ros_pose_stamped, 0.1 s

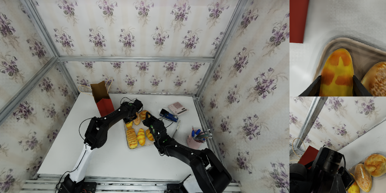R 379 -88 213, 94 33 -11, 13 -63 -76, 0. L 451 63 31, 32 24 -92, 57 -82 -2, 44. Camera -87 -67 873, 68 0 -73, 1 -100 1
right_pose: {position: {x: 0.3792, y: -0.0879, z: 0.2134}, orientation: {x: -0.717, y: 0.197, z: -0.550, w: 0.380}}
right_gripper: {position: 0.0000}
left_pose: {position: {x: 0.4506, y: 0.0632, z: 0.0310}, orientation: {x: -0.935, y: -0.289, z: -0.192, w: 0.068}}
left_gripper: {position: 0.0439}

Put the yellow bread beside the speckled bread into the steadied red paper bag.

left_pose: {position: {x: 0.4484, y: 0.0630, z: 0.0683}, orientation: {x: -0.935, y: -0.288, z: -0.193, w: 0.072}}
left_gripper: {position: 0.0345}
